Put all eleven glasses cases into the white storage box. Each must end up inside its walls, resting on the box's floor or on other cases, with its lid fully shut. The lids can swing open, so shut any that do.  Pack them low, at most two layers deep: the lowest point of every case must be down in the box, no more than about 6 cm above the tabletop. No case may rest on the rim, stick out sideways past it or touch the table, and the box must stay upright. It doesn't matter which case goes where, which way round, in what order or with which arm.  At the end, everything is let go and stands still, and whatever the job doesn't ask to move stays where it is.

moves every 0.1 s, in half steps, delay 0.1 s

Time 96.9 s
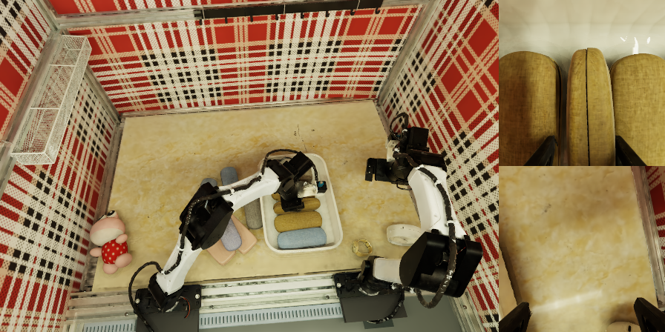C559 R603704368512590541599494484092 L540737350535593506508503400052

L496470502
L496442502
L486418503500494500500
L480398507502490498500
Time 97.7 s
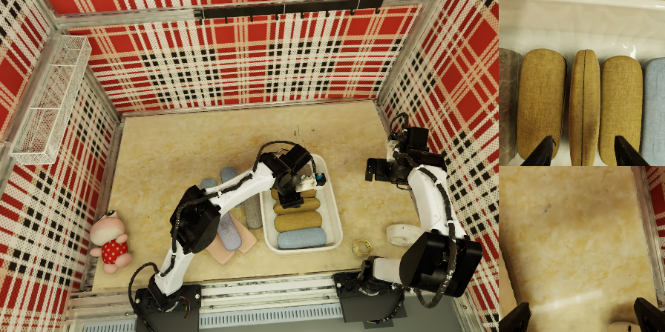C559 R603704368512590541599494484092 L536723349536593508516502401057

L405466515502454496507
L411472519506454494500
L417472523508452492506
L420470525511452491500
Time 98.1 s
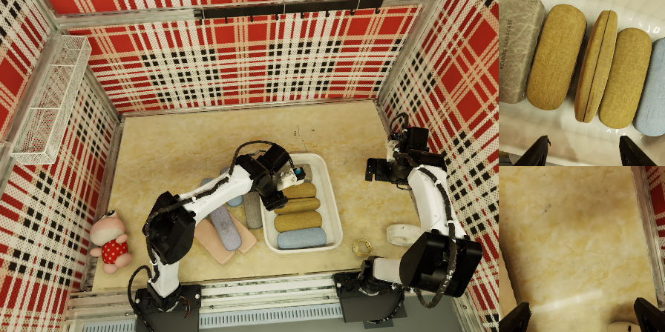C559 R603704368512590541599494484092 L521719348534593514537501407065

L420472527513452491507
L416476527512452493505
L416478525512452493507
L416480525512452493500
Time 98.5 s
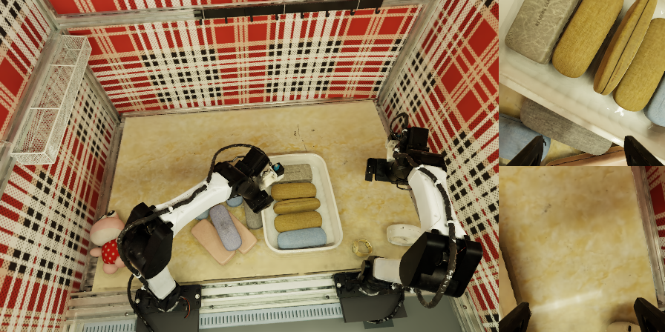C559 R603704368512590541599494484092 L509718349532592523557502418073

L414480525512452493506
L414482525514450493500
L412482525514450495507
L413482523514452495505
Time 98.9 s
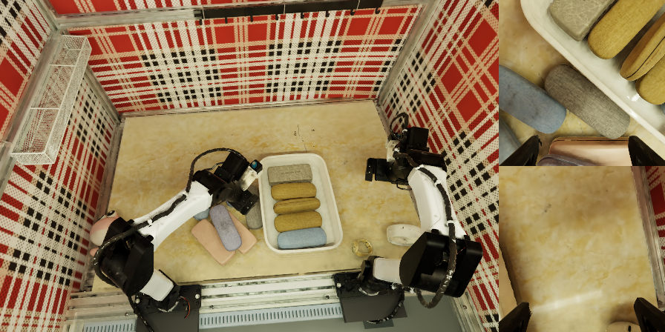C559 R603704368512590541599494484092 L497718350528590532574501433081

L410484525514452497506
L409486523514452497500
L409492521514452499505
L409496521514452499500
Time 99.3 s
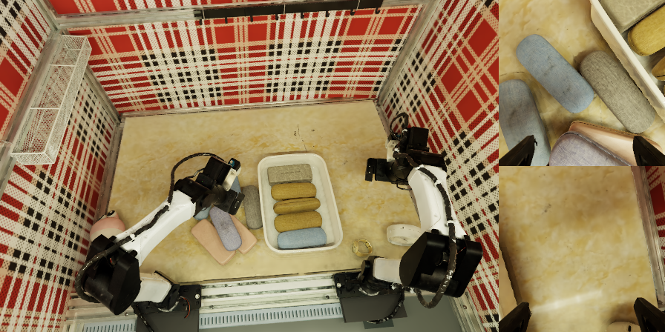C559 R603704368512590541599494484092 L484717352521589541587502451088

L409502521514452499500
L409506521514452499500
L437500520512466501500
L445502521512470501500
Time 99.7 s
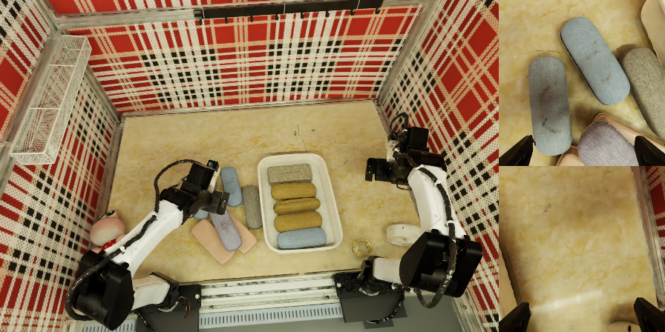C559 R603704368512590541599494484092 L471720353511588547596502472090

L451504521512474501500
L445510517512472501500
L457502516512478503500
L471500520512484503500
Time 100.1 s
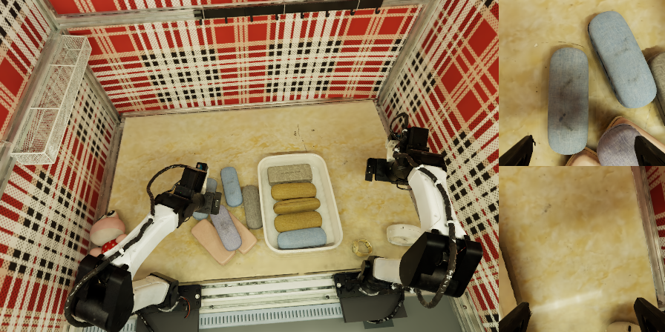C559 R603704368512590541599494484092 L465724354506587549599502484090

L481500525512490503500
L481506523510490503500
L481510521508492502500
L481512521506492504500
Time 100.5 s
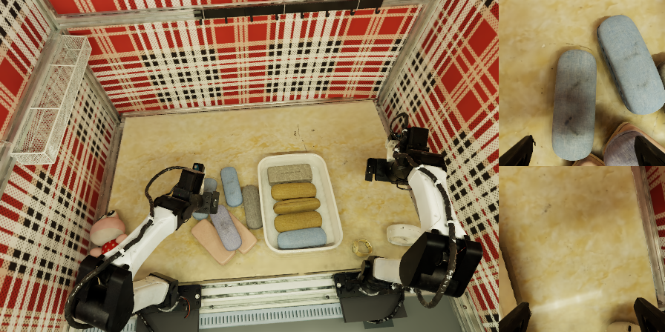C559 R603704368512590541599494484092 L463725356505586551599502487090

L483514519506492504500
L483516519506492504500
L483512517506492504500
L483506517504494504500
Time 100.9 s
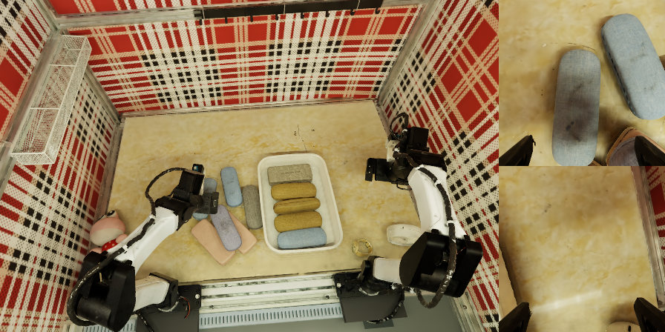C559 R603704368512590541599494484092 L463728357504585552599502489090

L485500515504494504500
L487498513504494504500
L487498513504496504500
L487498513504496504500
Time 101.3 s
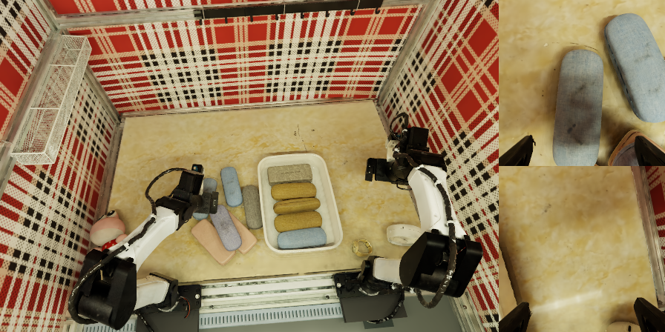C559 R603704368512590541599494484092 L462728357504585552599502490090

L489498511504496504500
L494496508
L496496506
L498496502
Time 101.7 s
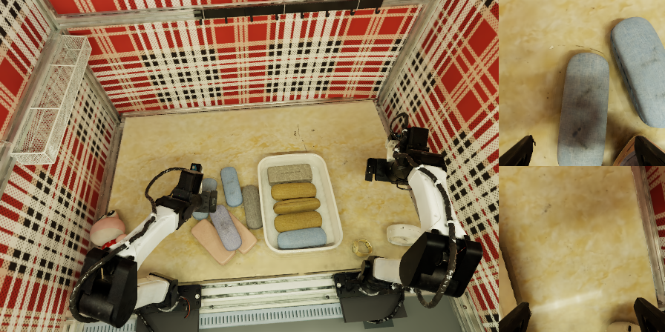C559 R603704368512590541599494484092 L461729359501585553600504492090

hold
hold
hold
L505502524500504500500
L507506547500508500500
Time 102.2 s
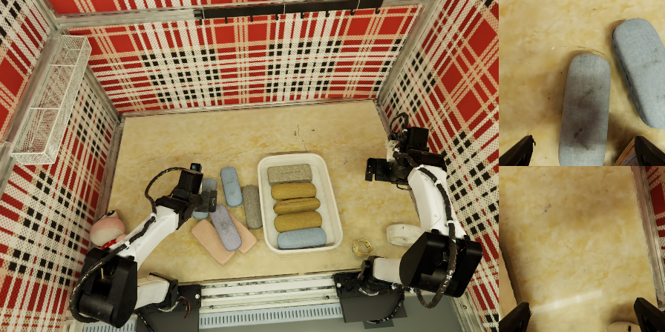C559 R603704368512590541599494484092 L461729359501585553600504492090

L510508565502512500490
L518504571504516496490
L520510563504516496490
L521518557504516494500
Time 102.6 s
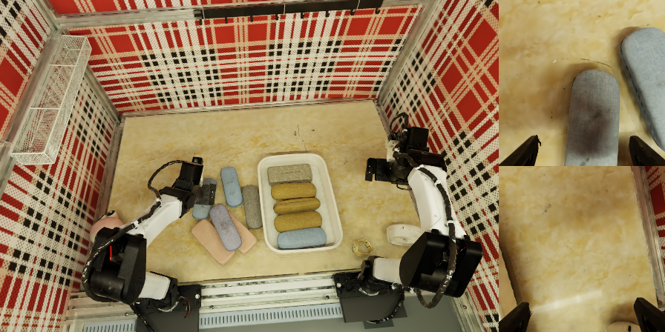C559 R603704368512590541599494484092 L460732367500585552599506490080

L518524537504514494500
L515522521504510494500
L515522513504508494500
L514534507502506496500
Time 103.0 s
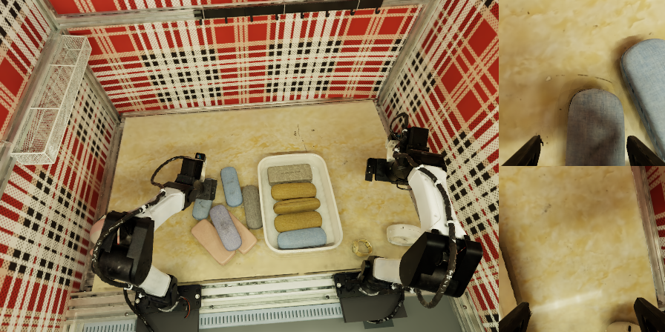C559 R603704368512590541599494484092 L461735373503585553599506486077

L510548495
L507554484
L507536486498504496493
L505526488498502498493
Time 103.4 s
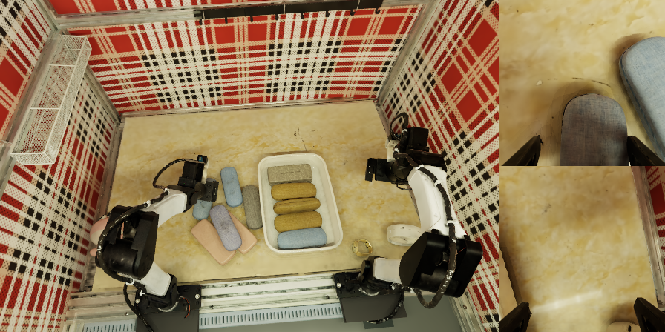C559 R603704368512590541599494484092 L462740374506583555599504484075

L501524486
L499524484494502502500
L499522484494502502500
L499516488
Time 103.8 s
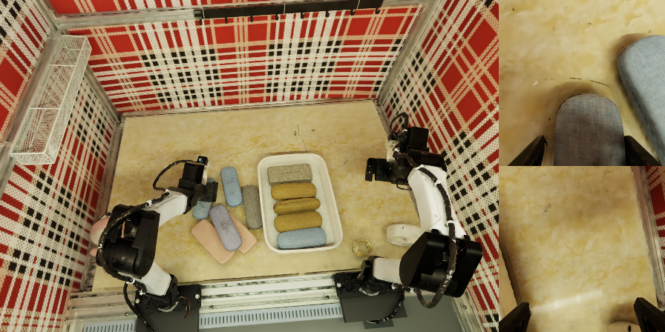C559 R603704368512590541599494484092 L462741373506583555599503484070

L500512492496502502493
L502506496498502500493
L502504498
hold
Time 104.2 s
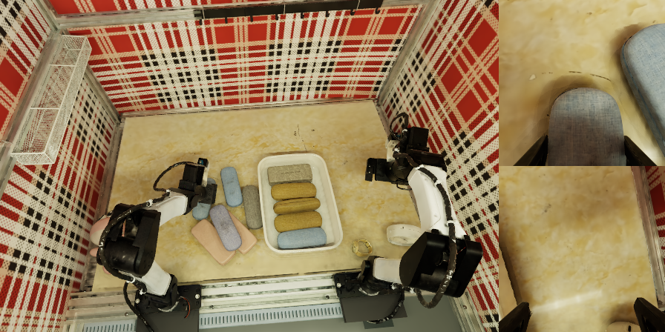C559 R603704368512590541599494484092 L462743372506584554599504483064

hold
hold
L502498498500500500460
L502494498500500500460
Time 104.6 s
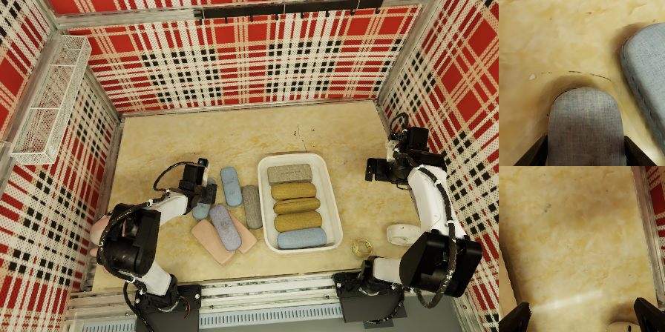C559 R603704368512590541599494484092 L462743372506584554598504483062

L500466498500500500460
L500436498500500500460
L500438498500500500460
L502442506
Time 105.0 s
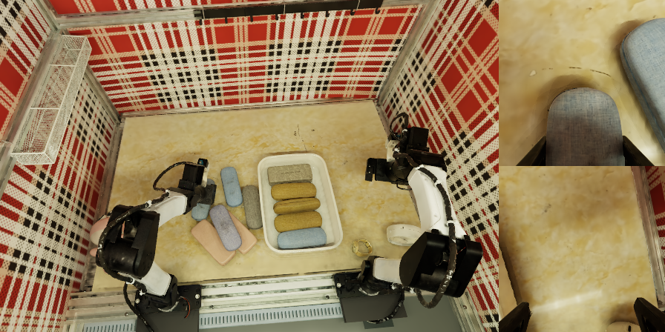C559 R603704368512590541599494484092 L462741371506585552598504483061

L504460508
L504472506
L506470508
L505468512506500498490
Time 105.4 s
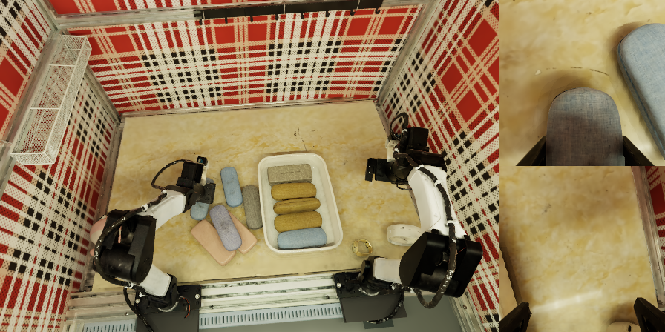C559 R603704368512590541599494484092 L462739370505586551598504483061

L505468512506500498490
L503474512506500498490
L502486506
hold
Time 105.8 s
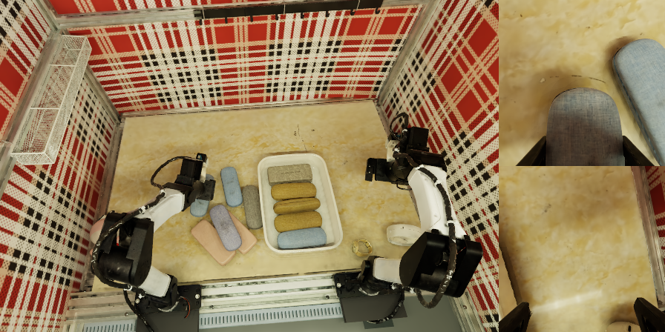C559 R603704368512590541599494484092 L462735372506584553598504483061

L500504498
hold
hold
L500476500
L502448500
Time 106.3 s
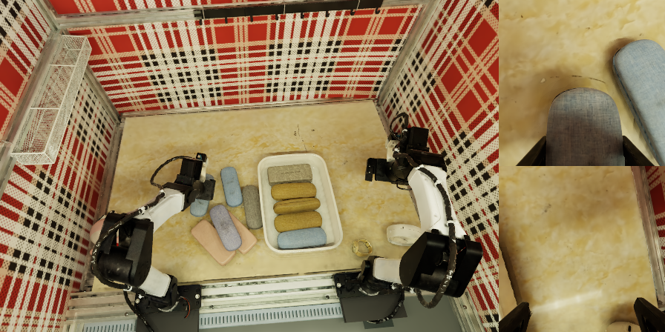C559 R603704368512590541599494484092 L462735372506585553598504483061

L506422502
L512410503
L524424497498496500490
L537442492492494500490
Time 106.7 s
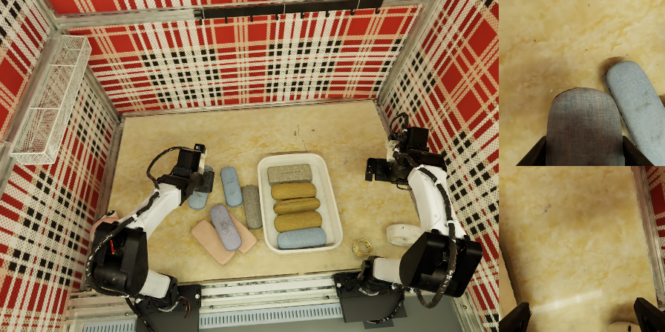C559 R603704368512590541599494484092 L463722374506583556598504483061

L552466493490492501490
L558478497488490501490
L564500502488486501490
L566518504486484503490
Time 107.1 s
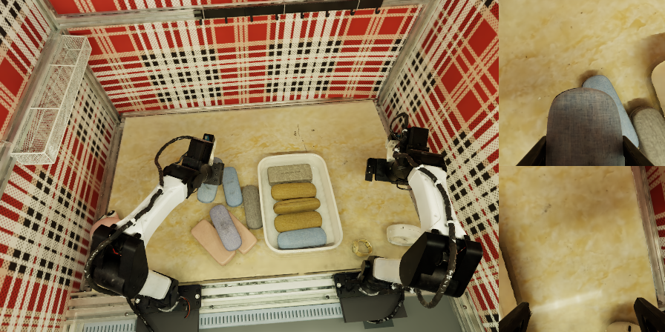C559 R603704368512590541599494484092 L474711375508582556598502482061

L566526506488482503490
L566524510490482503490
L567518514492482504490
L567516516494482504490
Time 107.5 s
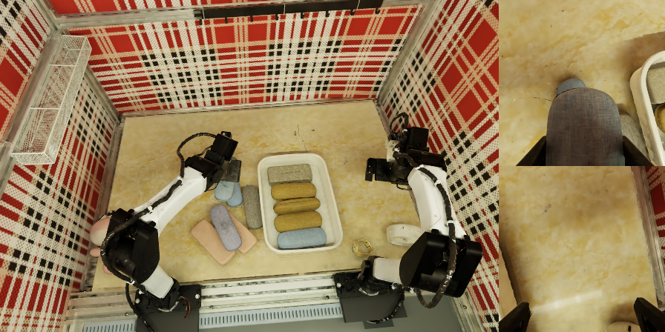C559 R603704368512590541599494484092 L487712376506585553599501486061

L567518514494482504490
L565520512494482504490
L563522512494482504490
L565524512494482506490
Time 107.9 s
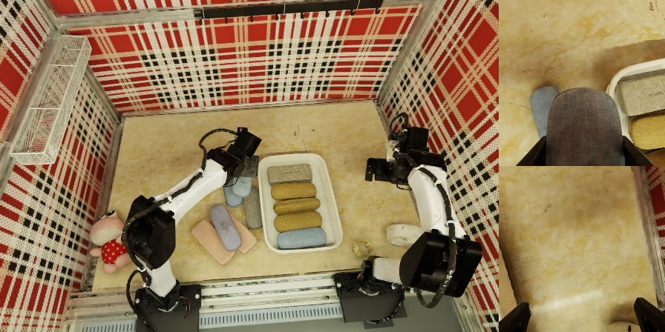C559 R603704368512590541599494484092 L500711379505585552600500490061

L565524512492484506490
L565526512492484506490
L564528510492484508490
L556528507492484508490
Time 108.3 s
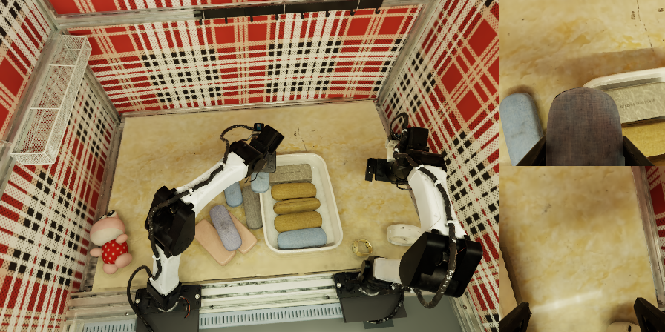C559 R603704368512590541599494484092 L514710383505586551600498494061

L534532502493486510490
L524532499493488510490
L518532499493488512490
L522530505493488510490
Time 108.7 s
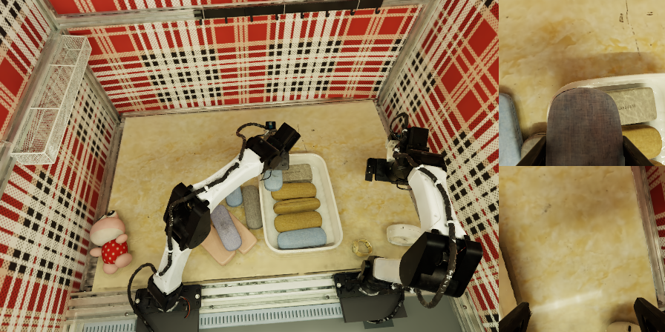C559 R603704368512590541599494484092 L523711384504586550600497498061

L522532501493490510490
L510536497493492512490
L502540496493494518490
L498542498495494522490
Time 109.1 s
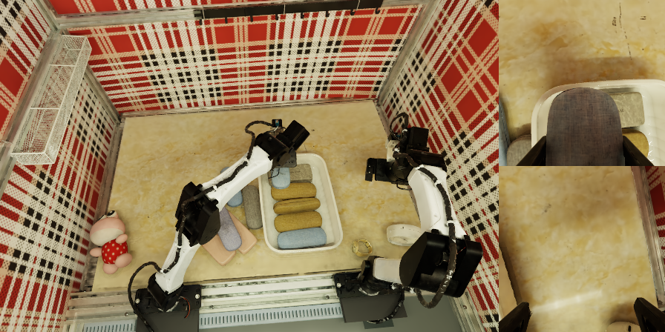C559 R603704368512590541599494484092 L528710386503587550600496501061

L500546500497494524490
L498550496494494526490
L496550494494494528490
L490544495495494524490
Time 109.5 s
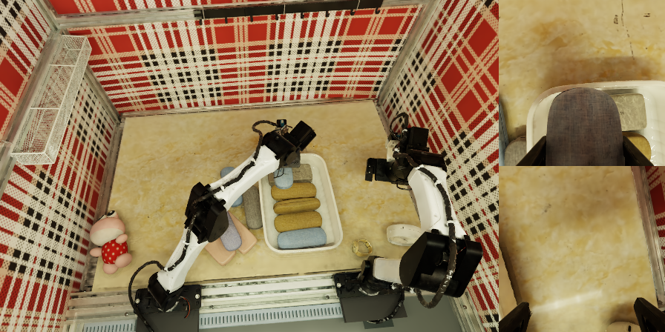C559 R603704368512590541599494484092 L530712386498587549600501502061

L484540493495494520490
L480536493495494518490
L484532497497494514490
L488530499499496512490
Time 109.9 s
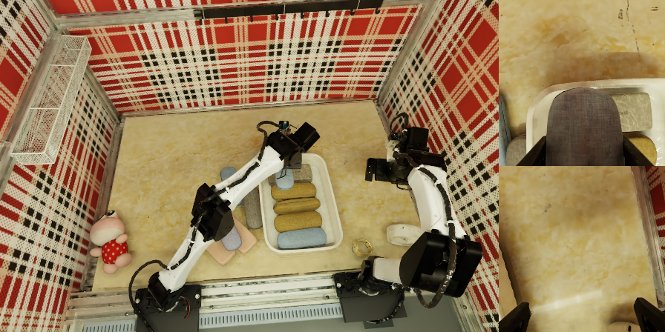C559 R603704368512590541599494484092 L530714386494587548600506502061

L488534499497496512490
L490532497497498512490
L492530496497498510490
L496518496498500506490
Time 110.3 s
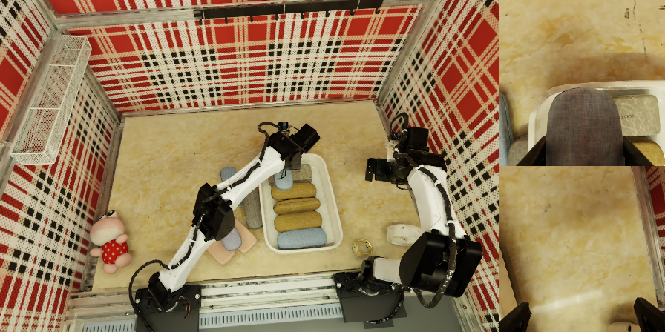C559 R603704368512590541599494484092 L529716386490587548600509504061

L496504496
hold
hold
L502490502
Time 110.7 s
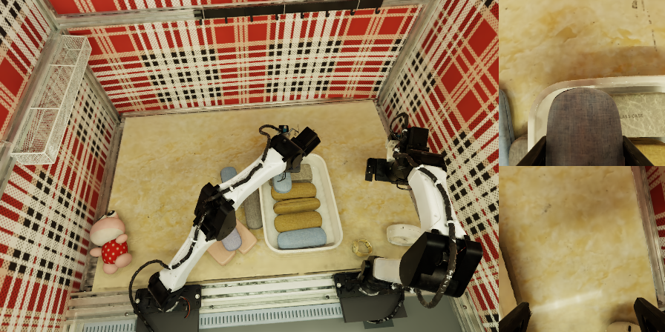C559 R603704368512590541599494484092 L528719385487588547599512504061

L502488504
L502488504
L502488502
L502488502
L502488502
L502490502
L490496495501500510490
L477504489503500524490
L475512489506500534490
L477526491508502541490
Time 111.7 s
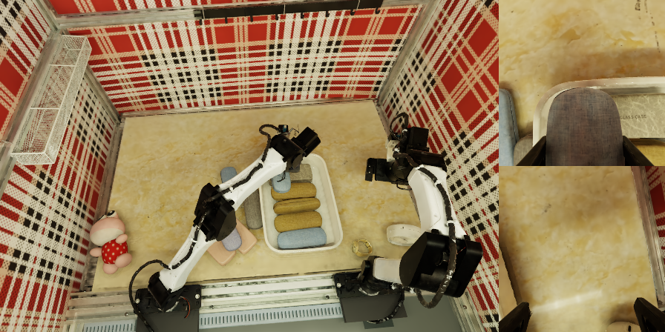C559 R603704368512590541599494484092 L527718385484586548599515504061

L484556497504502540490
L484584503500502538490
L482584505496500532490
L480572503493500526490
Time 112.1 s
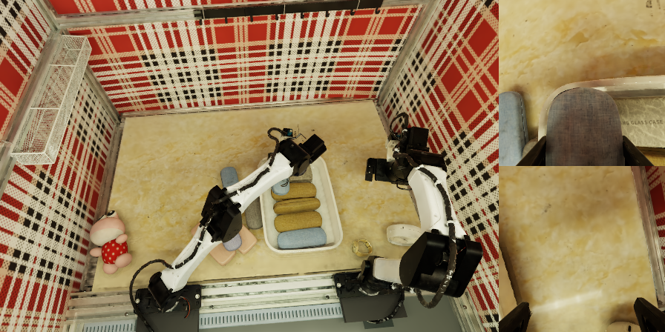C559 R603704368512590541599494484092 L526723385474581552596528505061

L480550497493500520490
L480534491493500516490
L480526491493500514514
L482526491493500514508
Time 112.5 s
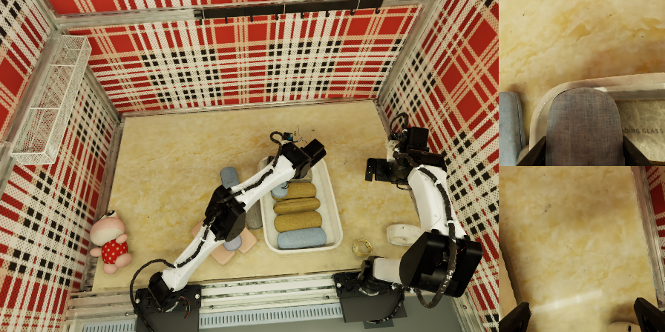C559 R603704368512590541599494484092 L525728386470581551595532505061

L484522493495500512507
L484522493495500512500
L484522493493500512500
L484524491493500512500
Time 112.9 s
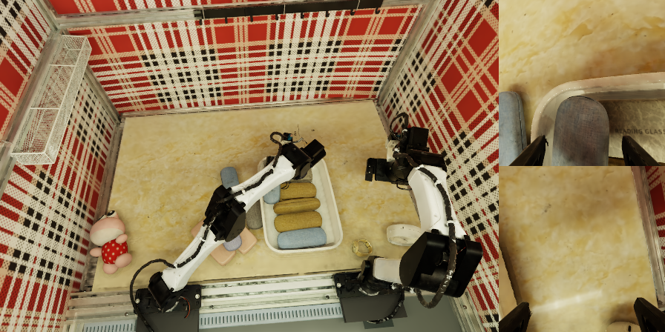C559 R603704368512590541599494484092 L525728386469580551594533505068

L486522491493500510500
R470500500500498500500 L483500477493500510500
R442500501500496500500 L480478461493500510500
R418500499500494500500 L475452452494500508500
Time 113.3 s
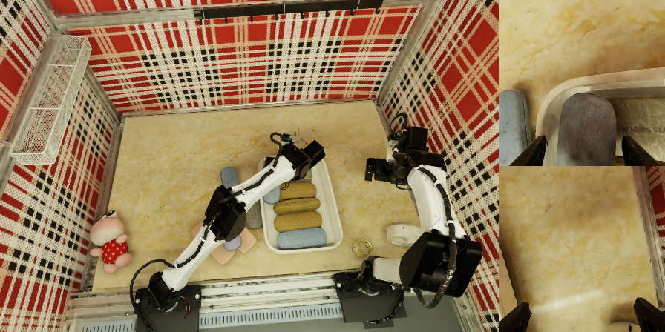C559 R601704368512590541599494485092 L522729384466580549593537504068

R416500495500496500500 L479416453
R420502491 L476384457504498492500
R424502490498504500500 L470374458507498490500
R424504490496504498500 L456390459505496490500
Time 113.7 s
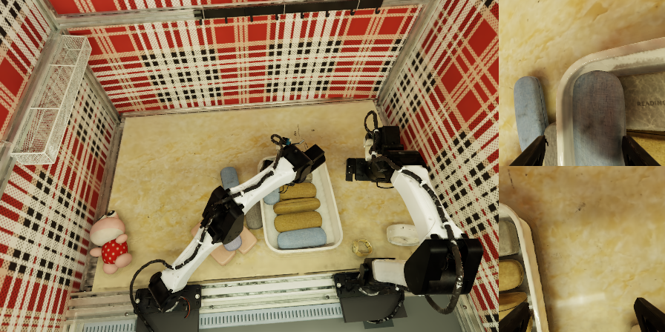C559 R585703369508590543600495493092 L519723378462580547591542502068

R426504490496504498500 L446408459503496490500
R426504494496504498500 L434436464501498488500
R428502500498504498500 L428450472501498484500
R428496504 L427462482503498478505
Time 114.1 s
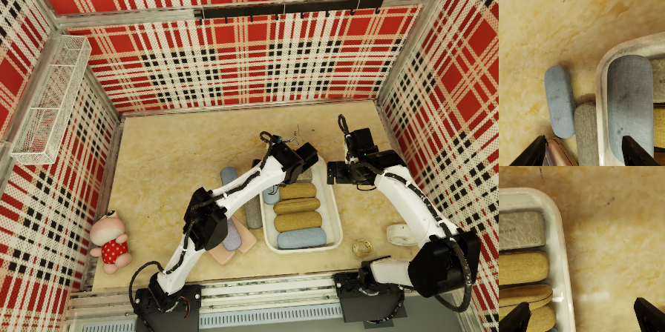C559 R571705367506591542600495497092 L509712370462580546591542502068

R426494506500506498500 L428468494504498474505
R426494506500504498500 L432476496504498474505
R426496506 L438478496504500472500
R426496504500504496500 L442480495502502472500
